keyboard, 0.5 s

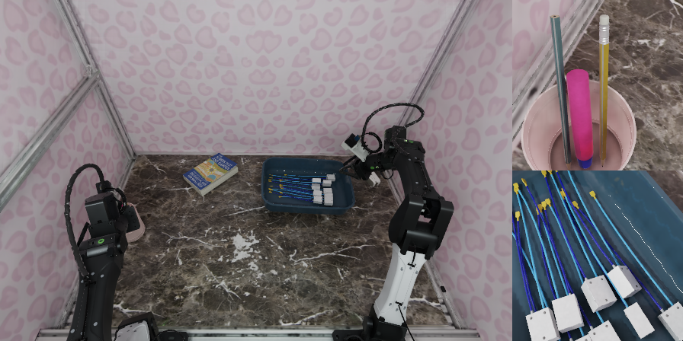R 335 704 647, -61 68 40, 56 2 83, 33. L -379 684 429, -33 60 73, 91 1 40, 14. Camera 890, 2 75 66, 100 -3 0

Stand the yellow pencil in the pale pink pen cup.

R> x1 L> a1 f1
